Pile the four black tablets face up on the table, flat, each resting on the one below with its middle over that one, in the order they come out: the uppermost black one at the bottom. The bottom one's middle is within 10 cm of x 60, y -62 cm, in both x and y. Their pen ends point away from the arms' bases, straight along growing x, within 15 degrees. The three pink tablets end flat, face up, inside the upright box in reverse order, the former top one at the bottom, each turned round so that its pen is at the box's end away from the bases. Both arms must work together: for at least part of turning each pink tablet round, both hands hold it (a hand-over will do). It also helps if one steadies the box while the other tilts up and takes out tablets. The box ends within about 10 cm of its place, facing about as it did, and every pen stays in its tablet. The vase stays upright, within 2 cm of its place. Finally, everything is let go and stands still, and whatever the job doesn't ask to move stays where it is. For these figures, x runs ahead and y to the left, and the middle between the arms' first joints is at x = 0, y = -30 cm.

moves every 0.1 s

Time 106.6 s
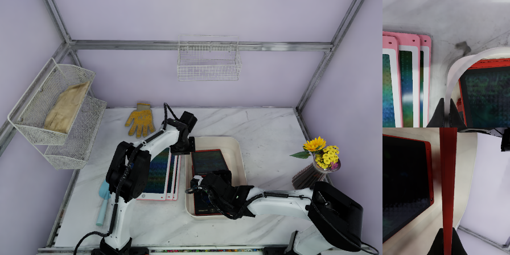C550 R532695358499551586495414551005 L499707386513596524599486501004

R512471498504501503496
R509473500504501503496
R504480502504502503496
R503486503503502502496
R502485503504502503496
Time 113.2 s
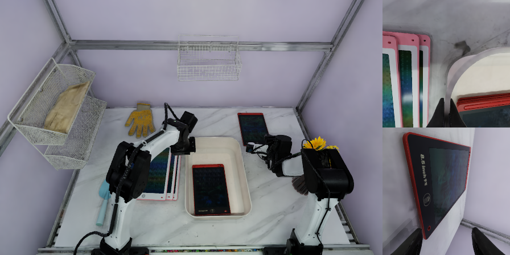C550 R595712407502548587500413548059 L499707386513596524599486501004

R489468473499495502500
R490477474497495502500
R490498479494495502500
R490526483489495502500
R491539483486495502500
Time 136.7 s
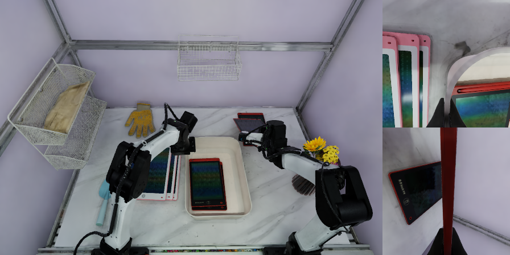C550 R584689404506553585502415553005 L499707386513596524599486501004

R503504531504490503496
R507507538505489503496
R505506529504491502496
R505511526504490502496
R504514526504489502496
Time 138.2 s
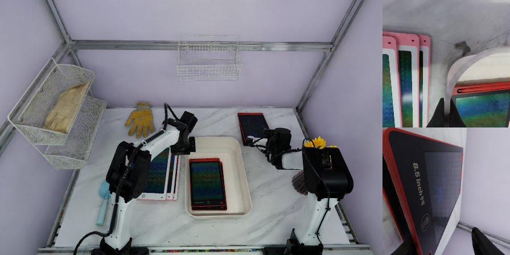C550 R594707413501549587502413549059 L499707386513596524599486501004

R488520479500493501500
R485505479501493501500
R483498475501493501500
R484495480501493501500
R475477483501493501500
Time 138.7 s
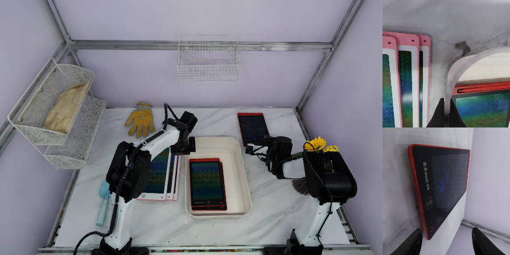C550 R594710404500549587501413549060 L499707386513596524599486501004

R468467482500494501500
R472478481497494501500
R481496484495496502500
R492520486491497501500
R495530487489497501500
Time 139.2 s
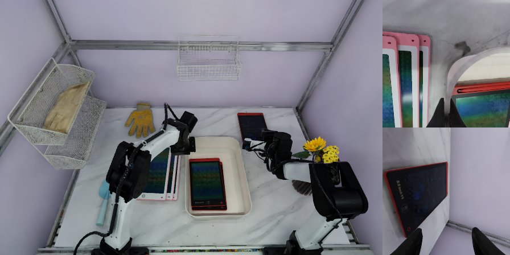C550 R586695403497541591500409541060 L499707386513596524599486501004

R494527488490497501500
R494525489491496501500
R494522490492497501500
R495516494494497501500
R495510497497497501500
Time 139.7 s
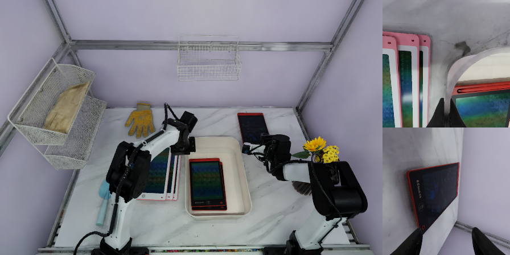C550 R586701400497548588500412548060 L499707386513596524599486501004

R497504499
R498500500
R499498501
R500497501
R500497502
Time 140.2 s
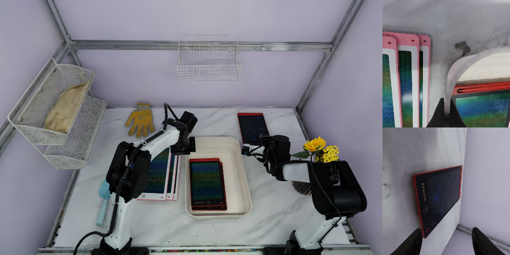C550 R585703400494549587500413549060 L499707386513596524599486501004

R500497501
R500497501
R500497502
R501498501
R501498501
R501498501
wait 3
R487488486492500500500
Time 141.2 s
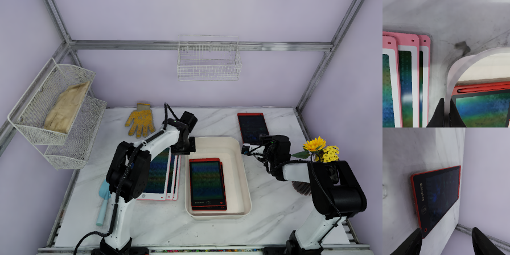C550 R585702400494548587500413548060 L499707386513596524599486501004

R474476473484500500500
R469468465481501501507
R471464464481502501507
R480480460478504500500
R493502465479505498500
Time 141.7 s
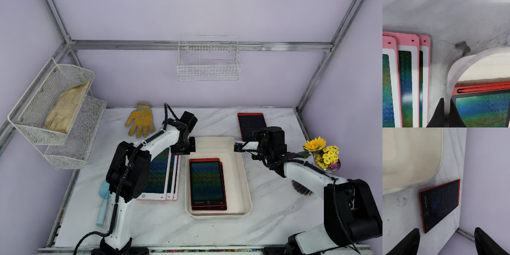C550 R572689391490562578499421562066 L499707386513596524599486501004

R491505462479504497500
R488500461479504497500
R480488459480504498500
R486484469487504499500
R489489466487505499507
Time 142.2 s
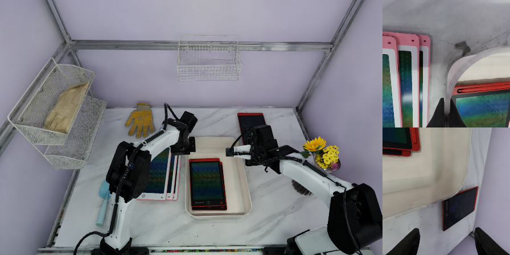C550 R563689379491577564498436577068 L499707386513596524599486501004

R489496461484505498507
R483495457482504497500
R487492467487503498500
R489497466486504497500
R489503462484505496500
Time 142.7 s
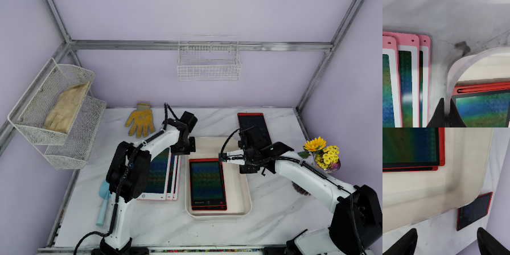C550 R555687369491585552498447585073 L499707386513596524599486501004

R483503458483505496500
R488503467486504497500
R491505467486505496507
R489505464485505496507
R482505459483504495500
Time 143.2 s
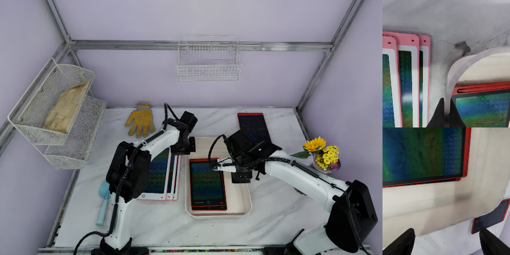C550 R546689357494592538498462592079 L499707386513596524599486501004

R488503467486503496500
R490504466486504496500
R489504462485504496500
R482504457483503496500
R487502465486502497500
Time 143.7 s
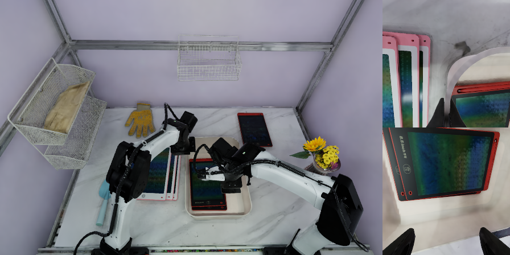C550 R536691346496597525497475597079 L499707386513596524599486501004

R490505465485504496506
R491508463485504495506
R487510461485504495500
R492507467487502496500
R501511479491503496500
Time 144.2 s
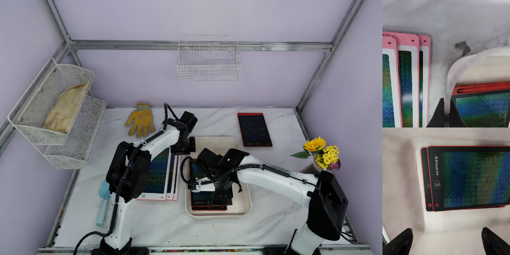C550 R529695336498599513497487599084 L499707386513596524599486501004

R506513488494503497500
R507517491496502497500
R508520492496502496500
R506517493496501497500
R505514494497501497500
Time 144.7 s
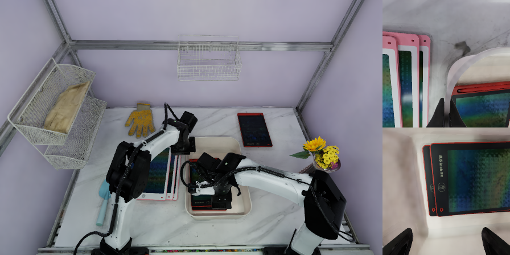C550 R530700334499599510499490599084 L499707386513596524599486501004

R505512494497501498500
R506511494497501497500
R506511494497501497500
R506511494497501497500
R506509494496501497500
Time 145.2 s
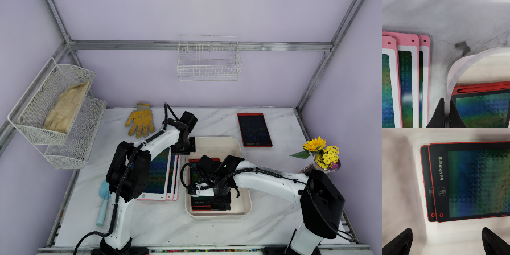C550 R529704334498599511499489599084 L499707386513596524599486501004

R507506494496501497500
R507504494496501497500
R507502493497501497500
R508502492497500496500
R508502492496500496500
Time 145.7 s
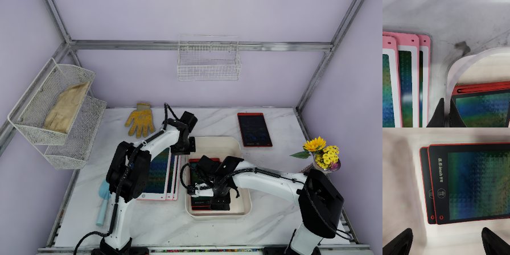C550 R529705334498599510500490599084 L499707386513596524599486501004

R508502493497501496500
R508502494497501497500
R505501495498500498500
R504501497
R501500498
